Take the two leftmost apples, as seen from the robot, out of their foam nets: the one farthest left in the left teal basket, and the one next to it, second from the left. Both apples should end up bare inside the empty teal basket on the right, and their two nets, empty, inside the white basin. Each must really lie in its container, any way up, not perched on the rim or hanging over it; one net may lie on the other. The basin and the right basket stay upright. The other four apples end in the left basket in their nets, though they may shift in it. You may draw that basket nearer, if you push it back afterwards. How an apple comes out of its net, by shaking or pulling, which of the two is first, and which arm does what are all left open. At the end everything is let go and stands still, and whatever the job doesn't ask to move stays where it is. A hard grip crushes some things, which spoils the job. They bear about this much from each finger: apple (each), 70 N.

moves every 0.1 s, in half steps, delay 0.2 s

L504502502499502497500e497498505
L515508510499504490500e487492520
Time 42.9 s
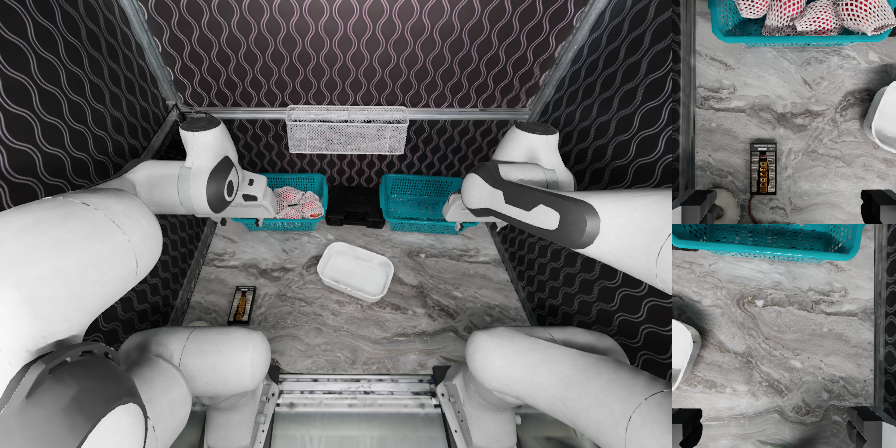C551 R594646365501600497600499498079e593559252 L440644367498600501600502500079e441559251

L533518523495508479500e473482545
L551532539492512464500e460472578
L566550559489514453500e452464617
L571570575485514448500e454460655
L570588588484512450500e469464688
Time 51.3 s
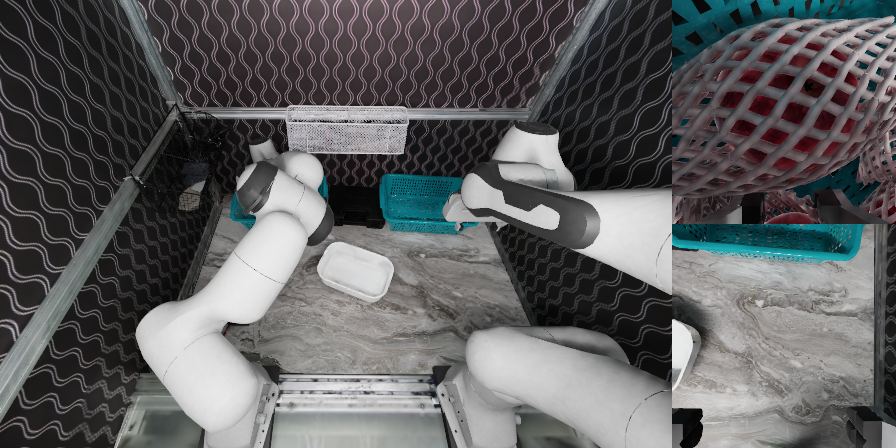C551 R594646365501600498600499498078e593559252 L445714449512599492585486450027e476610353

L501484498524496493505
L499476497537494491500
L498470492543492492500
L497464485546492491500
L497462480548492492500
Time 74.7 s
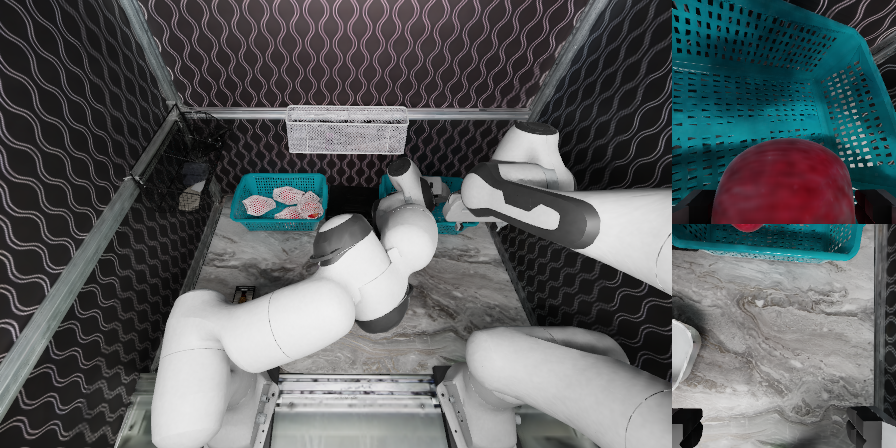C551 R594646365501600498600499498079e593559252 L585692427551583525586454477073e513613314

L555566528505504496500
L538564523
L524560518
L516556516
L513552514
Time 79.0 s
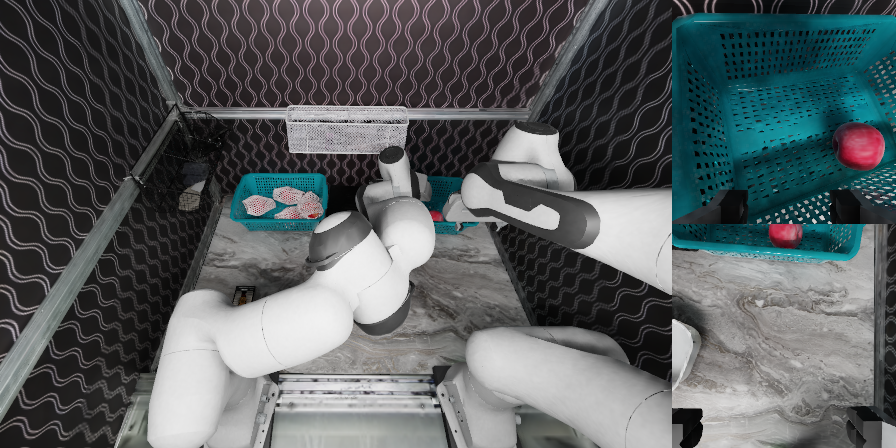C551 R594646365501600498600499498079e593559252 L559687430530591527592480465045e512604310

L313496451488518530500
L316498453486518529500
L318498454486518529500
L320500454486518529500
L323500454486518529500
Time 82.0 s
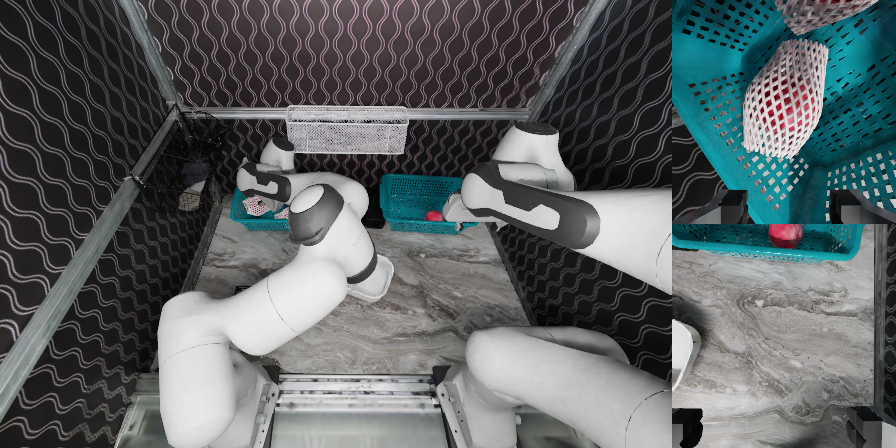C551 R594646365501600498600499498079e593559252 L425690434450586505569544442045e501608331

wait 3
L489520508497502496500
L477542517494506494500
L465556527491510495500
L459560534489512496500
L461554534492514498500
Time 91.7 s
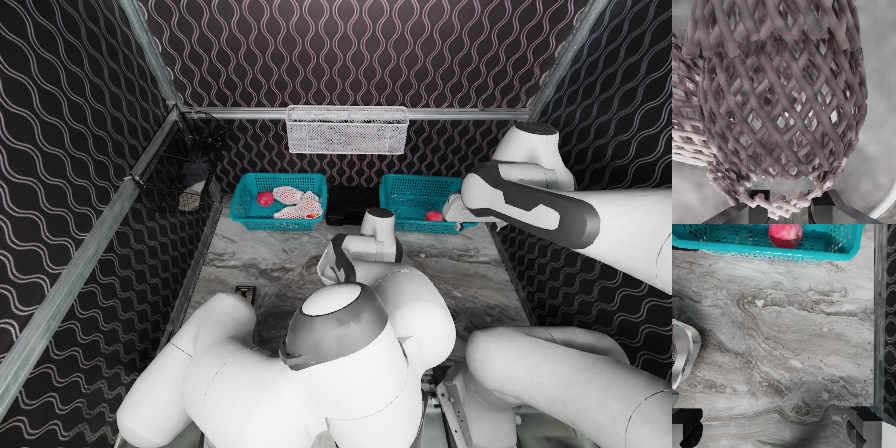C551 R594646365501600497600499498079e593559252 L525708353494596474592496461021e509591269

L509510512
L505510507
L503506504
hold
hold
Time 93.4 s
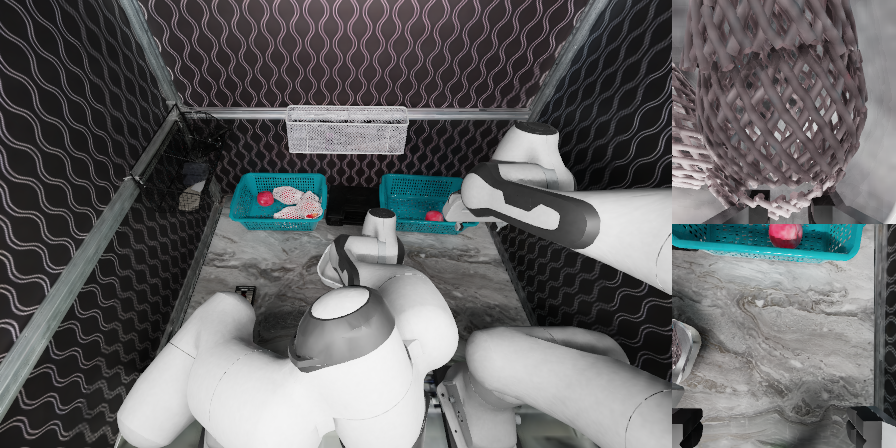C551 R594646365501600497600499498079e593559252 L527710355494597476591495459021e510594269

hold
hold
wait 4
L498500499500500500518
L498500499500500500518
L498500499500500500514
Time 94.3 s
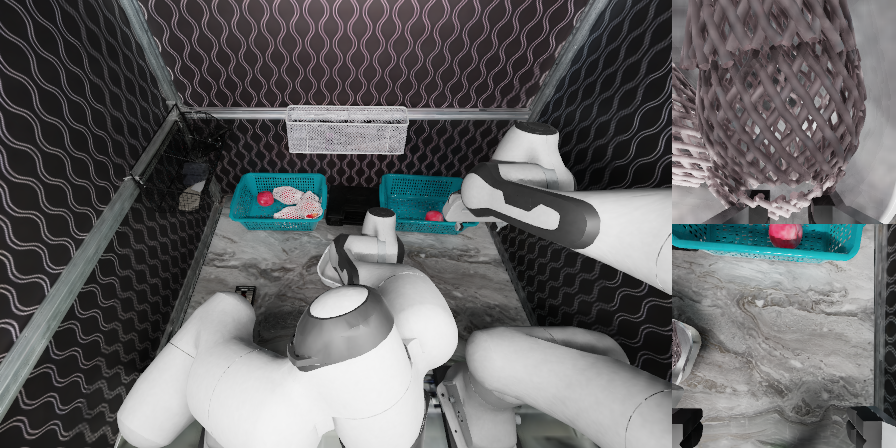C551 R594646365501600497600499498079e593559252 L527709355495597475591494459023e510593269

hold
hold
hold
L501478503
L501456507
L499428511
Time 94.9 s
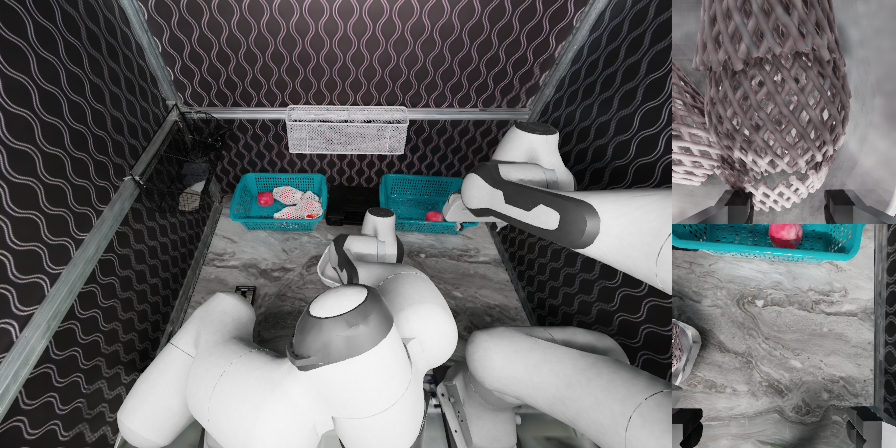C551 R594646365501600497600499498079e593559252 L527709355495597475591494460039e510593269

L497408510
L476416523505504503539
L455430537507504504539
L422452560512508507526
L397468581517512507505
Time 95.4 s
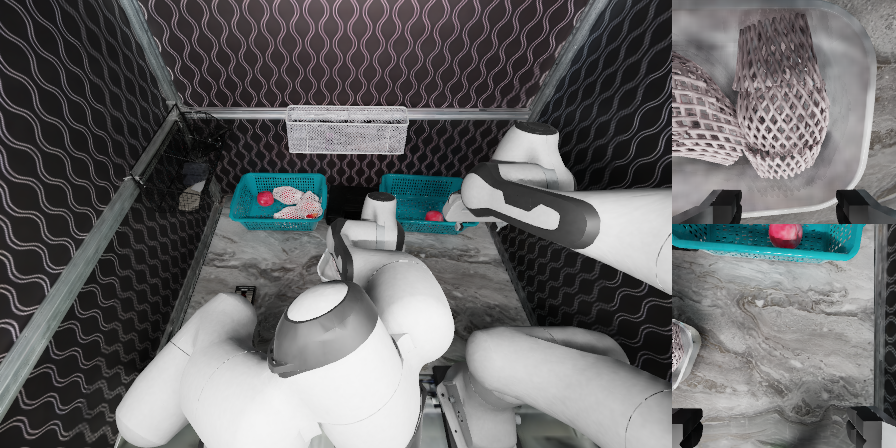C551 R594646365501600497600499498079e593559252 L526696359496597477590494458063e507588269

L379480598520516509500
L369490611525518509500
L365494618527518510500
L364498620528520511500
L364498620528520511500
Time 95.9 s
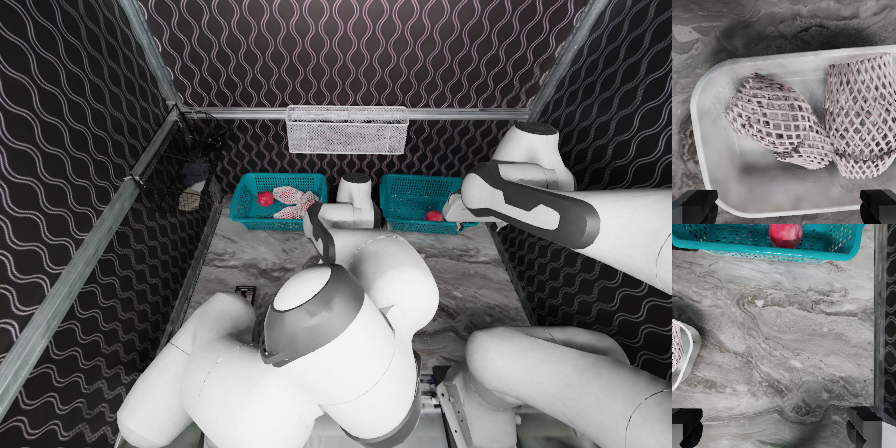C551 R594646365501600497600499498079e593559252 L506690374493599487588500452079e506585275

L366500621529522514500
L370502623529522514500
L371506624529520514500
L377504626530520512500
L381500631530520512500
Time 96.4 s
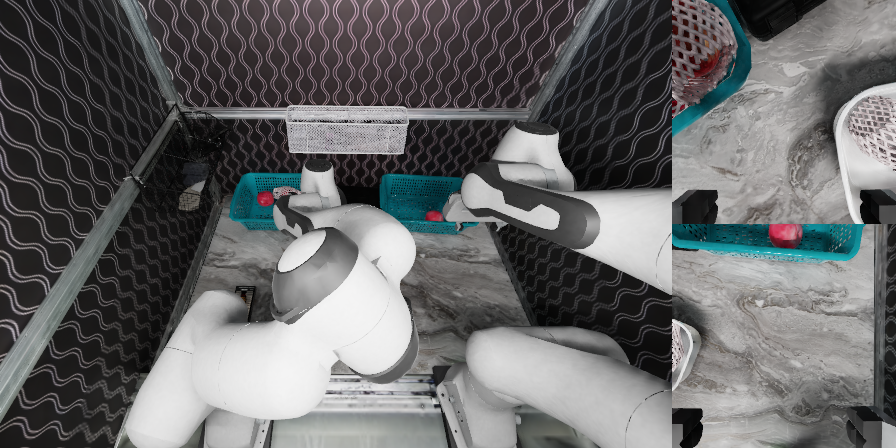C551 R594646365501600497600499498079e593559252 L480688396489599503582511443079e506586289

L382500634528520511500
L383502636528520511500
L383512639528520511500
L384522642526520512500
L394530636523518512500
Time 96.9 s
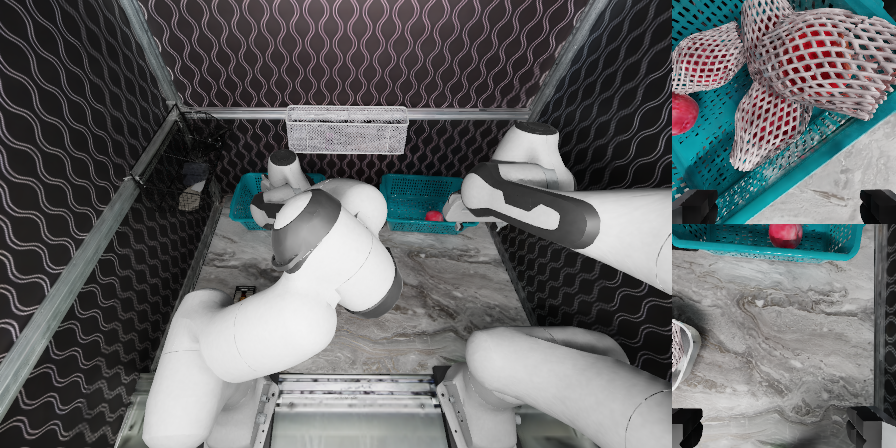C551 R594646365501600497600499498079e593559252 L455687417486597521574524438079e503588309

L403534632521516511500
L426532615517512511500
L445530602515510510500
L472524572510506510500
L490522547507504508500
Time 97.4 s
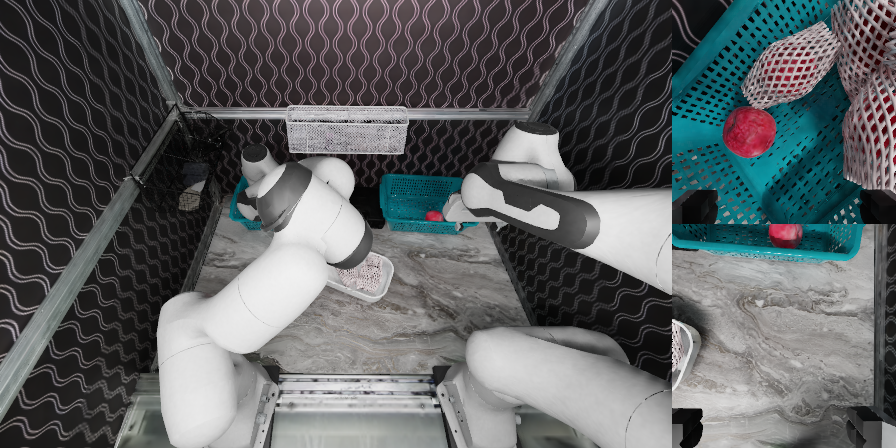C551 R594646365501600497600499498079e593559252 L434690437487593533568533435079e494593329

L502518530505502507500
L505516521505502507500
L504514518506502506500
L502514517506500506500
L500514513503500506500
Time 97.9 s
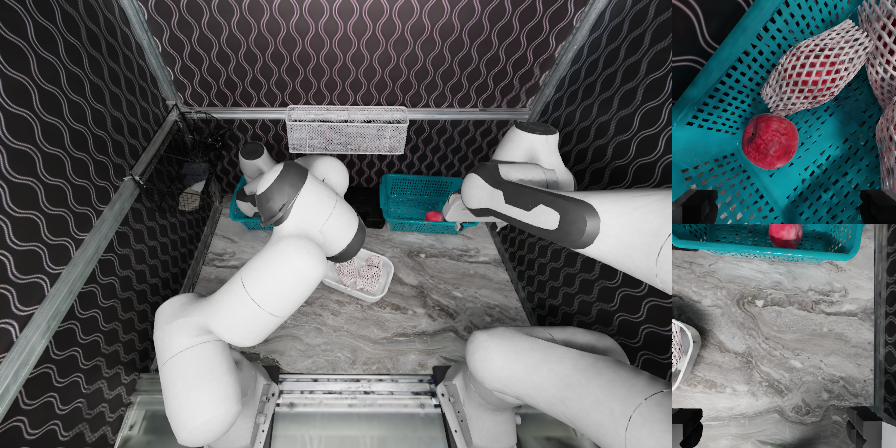C551 R594646365501600497600499498079e593559252 L432691443486592536566536434079e492597334

L497510510
L496506507
L498500504
hold
L502496501
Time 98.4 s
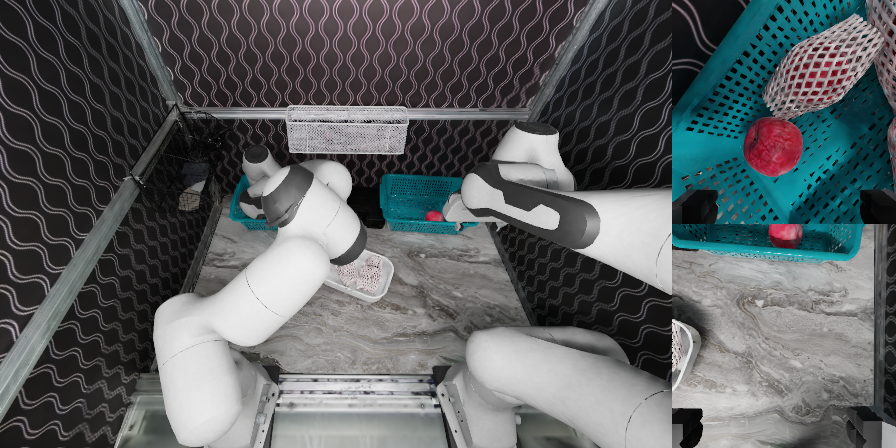C551 R594646365501600497600499498079e593559252 L432693445483591537564539434079e493600335

L503496499
L501496498
L502498496
L502498496
L502498496
L502498496
L502498496
L502498496
L502498496
L502498496
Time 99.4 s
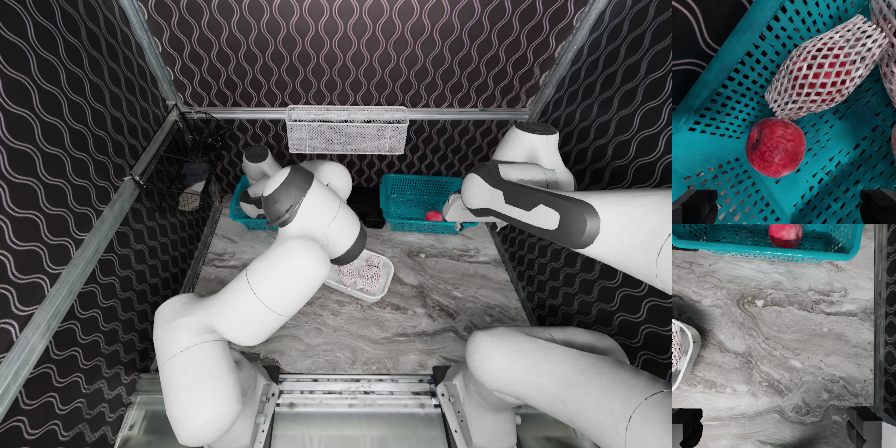C551 R594646365501600497600499498079e593559252 L432693445483591537565539435079e493600335

hold
hold
L500500496
L500500496
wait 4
L502522505497500494500
L500544512494498490500
L493556526492500489500
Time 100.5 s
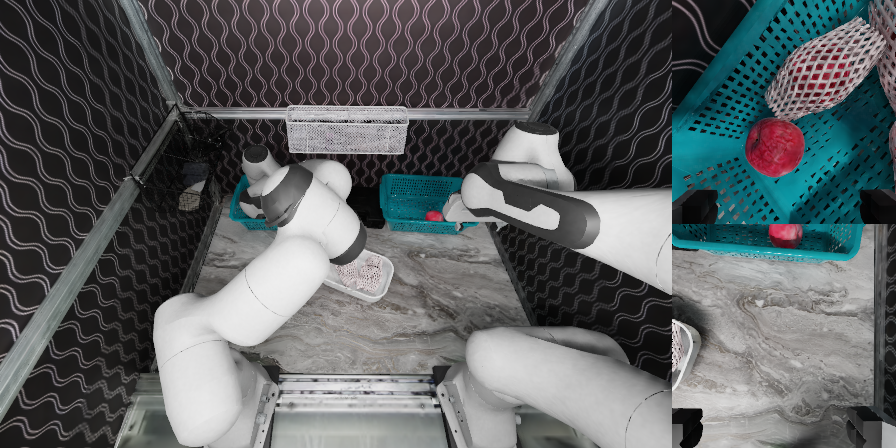C551 R594646365501600497600499498079e593559252 L432693445484591537565539435079e493599336

L487560541491500488500
L476558562490504493500
L467560578491506500500
L470564572492508502500
L476568562493506505500
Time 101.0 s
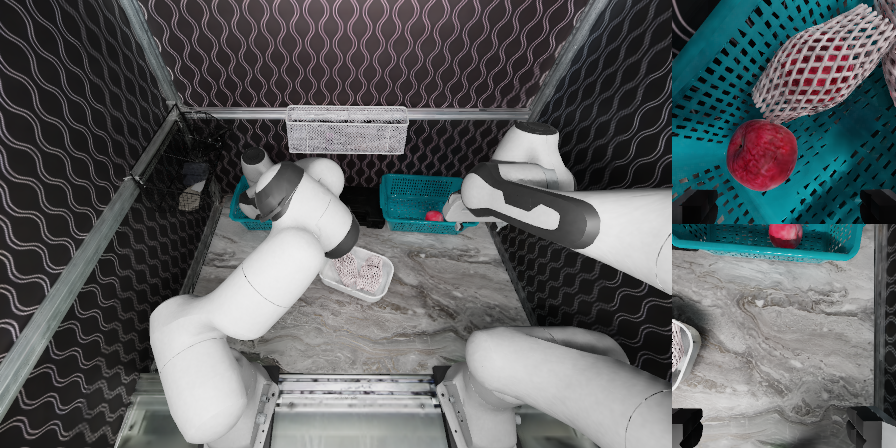C551 R594646365501600497600499498079e593559252 L431700447489593534567532433079e489602340

L483570548494504503500
L488568539495504504500
L491564534
L489562533
L489548528
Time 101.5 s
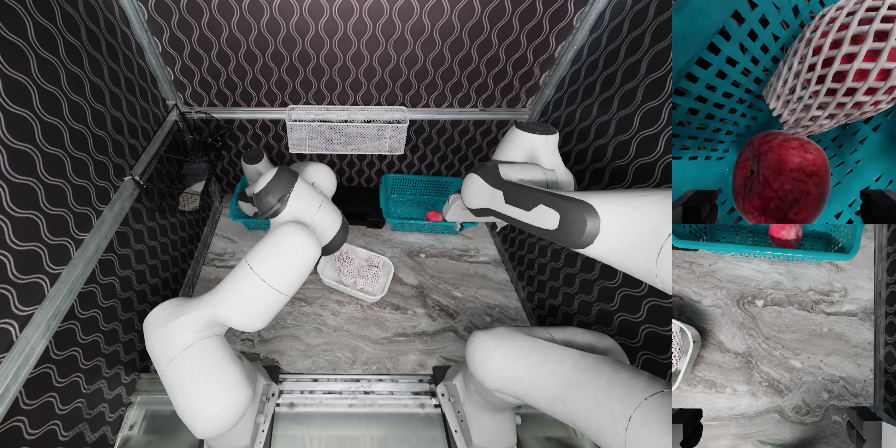C551 R594646365501600497600499498079e593559252 L428709455489594532565531431079e485611347

L489536524
L491526520
L493520517
L495516513
L495512509
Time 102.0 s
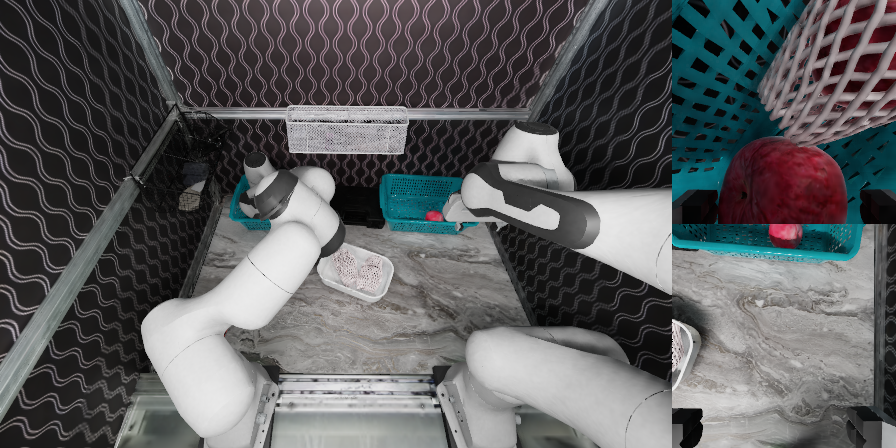C551 R594646365501600497600499498079e593559252 L427714457488594531564531430079e484615350

L498508504
hold
hold
L501494498
L501494498
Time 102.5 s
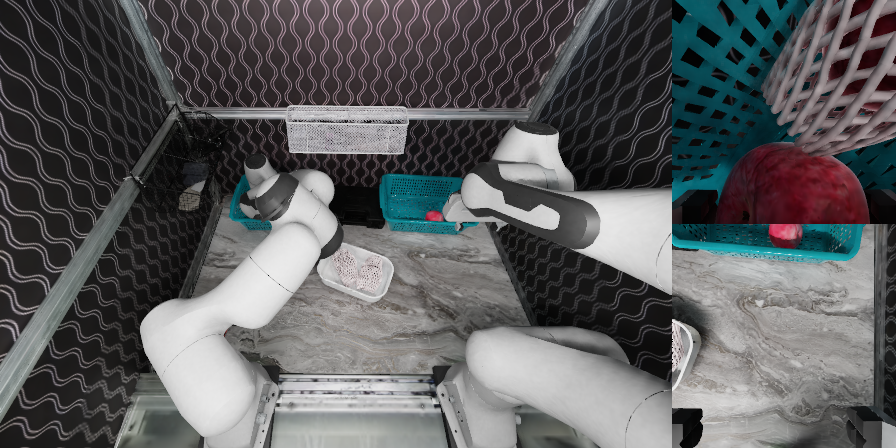C551 R594646365501600497600499498079e593559252 L427716459488594531564531430079e483619351

L499494497
L499494497
L499494497
L502496496
L502498496
L504498497
L504498497
L502498496
L502498496
L502498496
L500498496
L500498496
L500498496
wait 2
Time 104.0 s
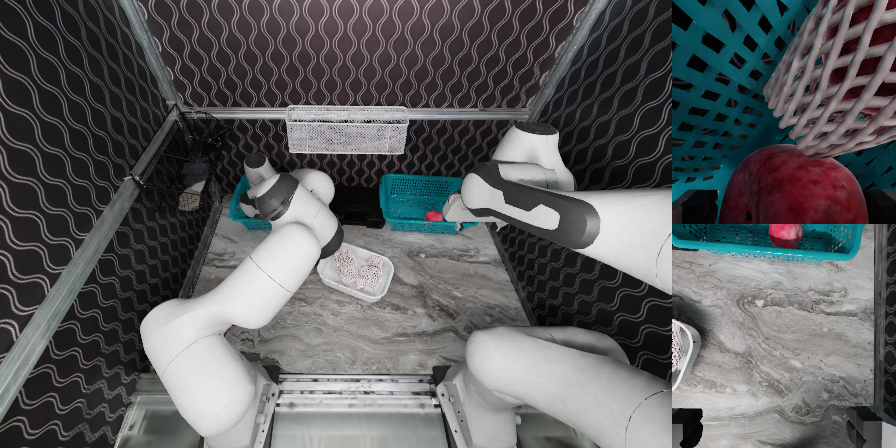C551 R594646365501600497600499498079e593559252 L427716459488594531564531430079e483618351

hold
hold
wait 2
L499500502500500500495
L499500502500500500495
L499500502500500500491
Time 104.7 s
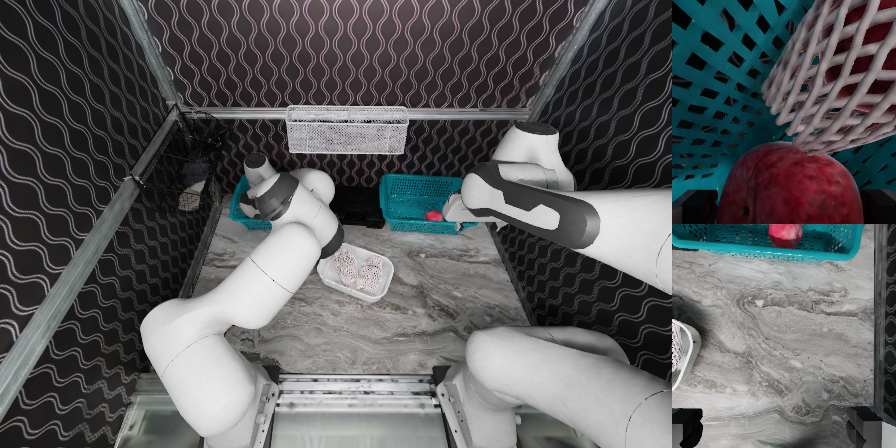C551 R594646365501600497600499498079e593559252 L427715458488594531565531430076e483618351

L499500502500500500491
L499500502500500500495
L499500502500500500495
L500484496500500500495
L503466490500500500506
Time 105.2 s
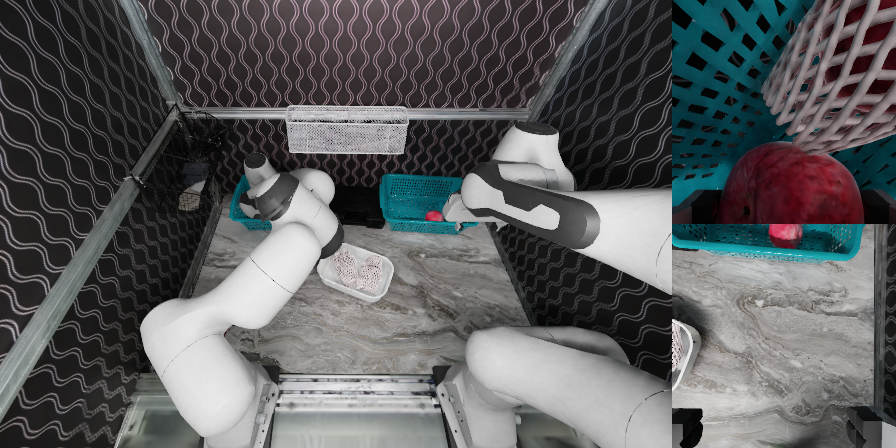C551 R594646365501600497600499498079e593559252 L427715458488594531565531430071e483618351

L509448480
L515434472501498498500
L528426452504494493500
L539424437507490488500
L557420417513482480500
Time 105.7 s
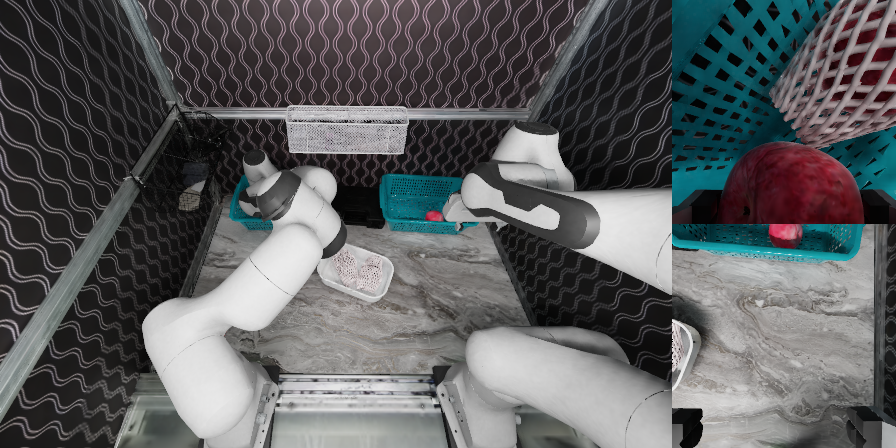C551 R594646365501600497600499498079e593559252 L428709457488594532565532431071e485613348

L570418404519478474500
L591414392524472472500
L604412384525470470500
L620408388523468469500
L630406395521468470500
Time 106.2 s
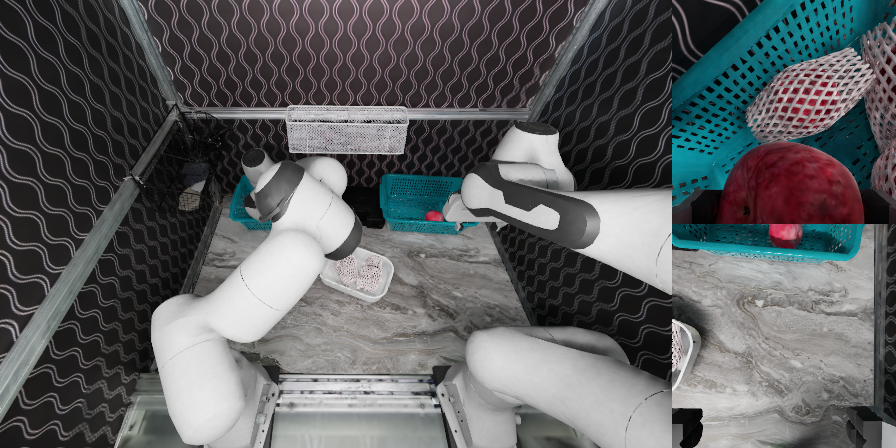C551 R594646365501600497600499498079e593559252 L440696444496592540577528442071e491597335

L640408419516472475500
L646410441512474477500
L651420468508476481500
L654428488502480488500
L657450501503480490500
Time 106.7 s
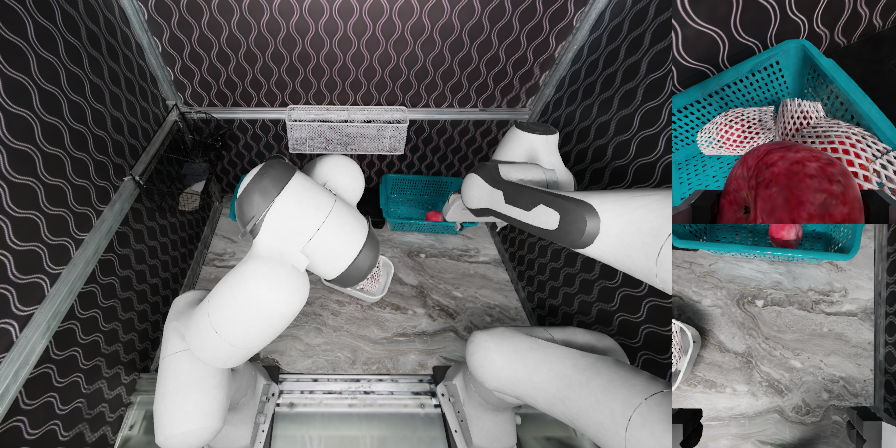C551 R594646365501600497600499498079e593559252 L467681429504587549590519460071e493580314

L659466509505480491500
L664488512507478488500
L667504516508478489500
L669520512509478491500
L671530509509478491500
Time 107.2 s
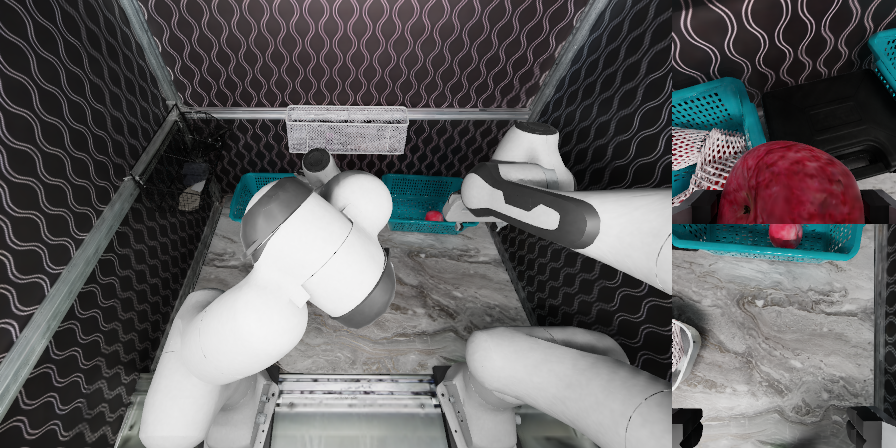C551 R594646365501600497600499498079e593559252 L499673426509586550595507471071e498579301

L671538504511480492500
L671542500514482492500
L672546507512482491500
L672548518512482491500
L670552543507482490500
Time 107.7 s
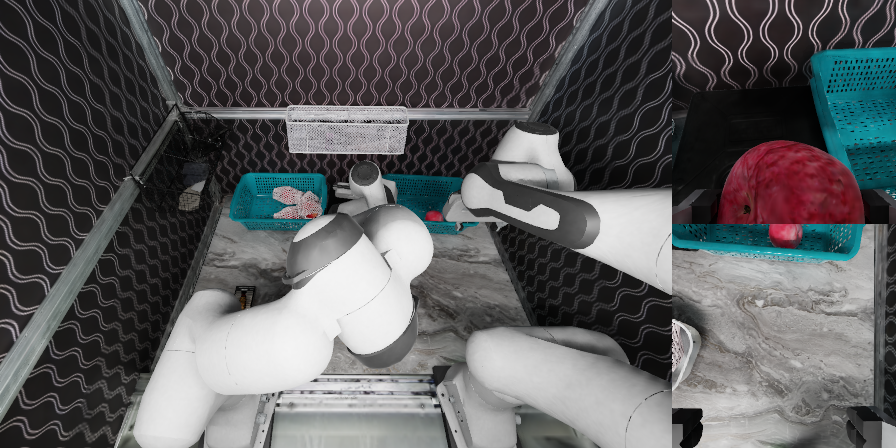C551 R594646365501600497600499498079e593559252 L531678422512584553598496483071e509591295

L669556562503482490500
L658562586497484489500
L648566601495484488500
L624568604494486490500
L607568597494490490500
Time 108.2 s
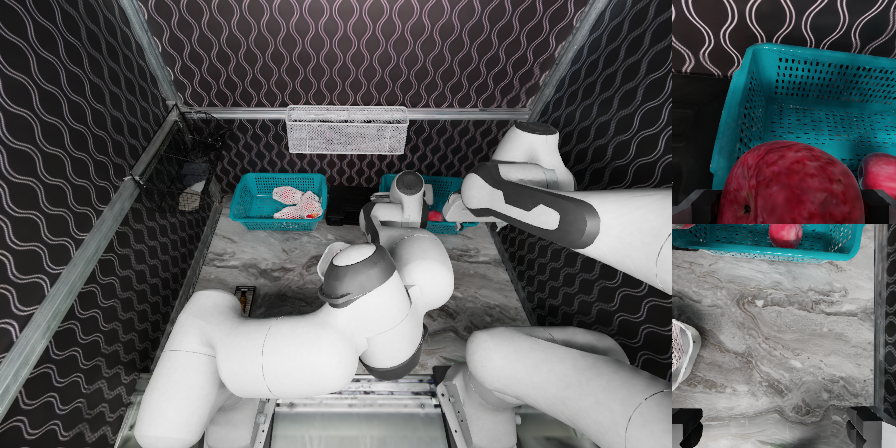C551 R594646365501600497600499498079e593559252 L561686426515583553599486494071e517609296

L588570582495492493500
L578568570497494494500
L563572555
L552576542499500497500
L537574529
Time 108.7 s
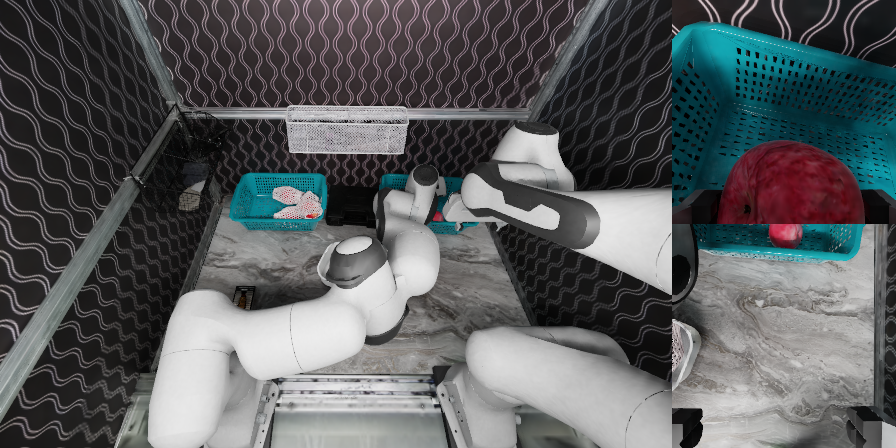C551 R594646365501600497600499498079e593559252 L577695439516585550598479503071e516627313

L526568519
L517560514
L515554510
L512546511
L510540510e479526534
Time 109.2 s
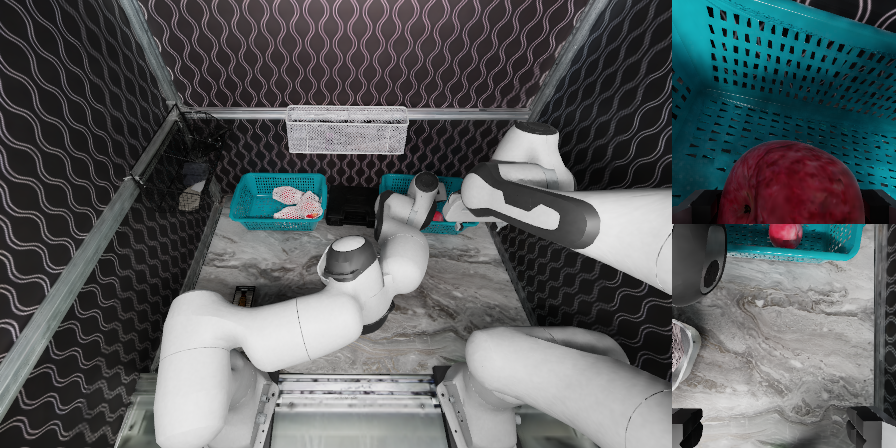C551 R594646365501600497600499498079e593559252 L581706442517586549598479504071e513638321

L509532512e480518532
L511522513
L511508513
L511498513505500496500
L510496510505500496500
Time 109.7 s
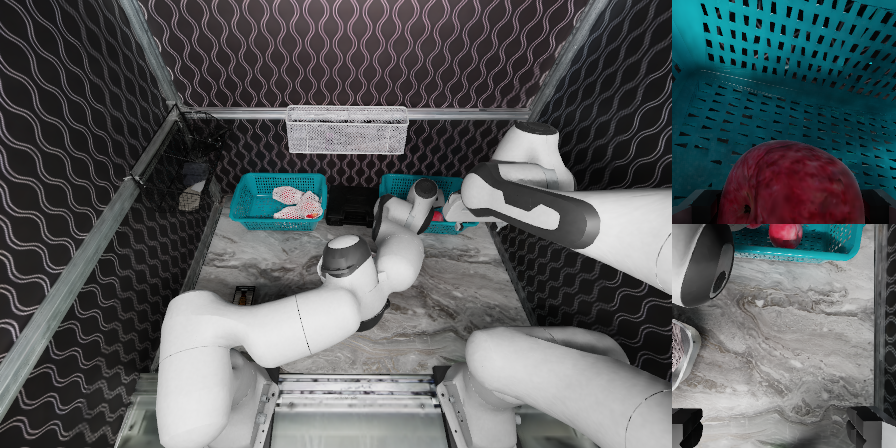C551 R594646365501600497600499498079e593559252 L581713442515587548598481504071e511641324

L510498510505500496500
L509500509
L506500510
L502502508
L502502505
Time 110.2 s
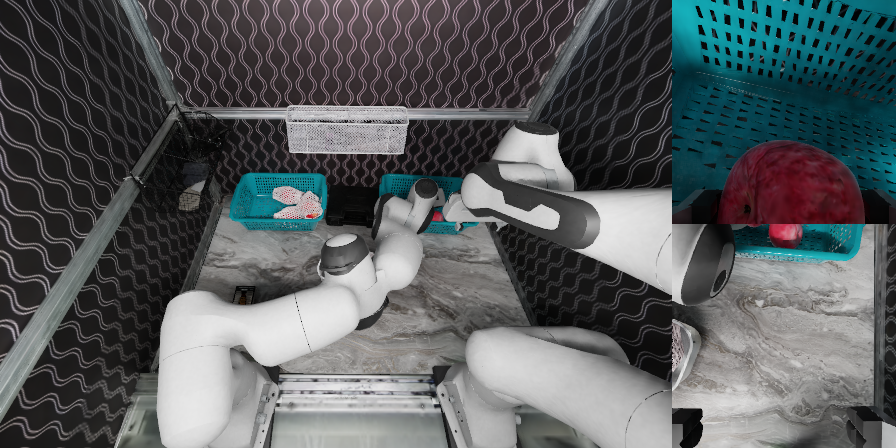C551 R594646365501600497600499498079e593559252 L582713443516586549598479504071e510642325

hold
L501504498
L501504498
L501504498
hold
